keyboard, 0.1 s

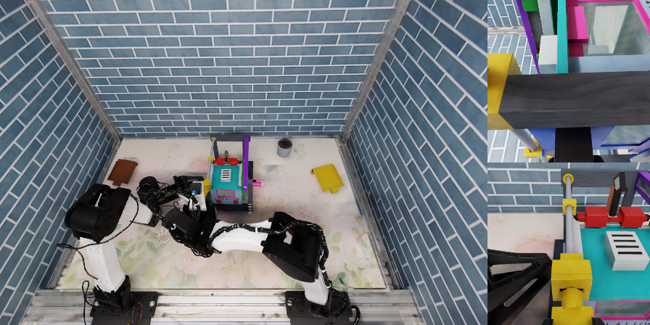R -146 704 423, 4 27 96, 100 -3 -3, 26. L -179 747 511, 88 2 47, -3 100 0, 22. Camera 875, -1 78 63, 100 2 0

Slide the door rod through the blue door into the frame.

R> x3 L> x22
